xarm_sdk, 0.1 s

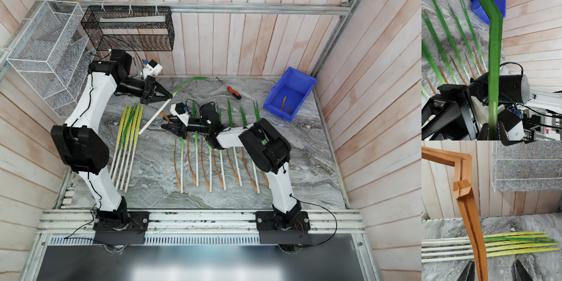R 340 145 174, 11 99 -2, 99 -11 -2, 31. L 377 118 285, 3 -90 -44, -24 -43 87, 8. Camera -140 -26 895, 48 -1 -88, 0 -100 1
right.set_servo_cartesian([339.6, 145.5, 174.0, -138.9, -88.6, 42.5])
right.set_gripper_position(275)
left.set_servo_cartesian([376.5, 117.7, 284.6, 116.7, -13.3, -4.4])
left.set_gripper_position(75)

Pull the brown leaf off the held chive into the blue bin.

right.set_servo_cartesian([337.4, 147.2, 175.4, -125.0, -88.4, 28.7])
right.set_gripper_position(282)
left.set_gripper_position(64)
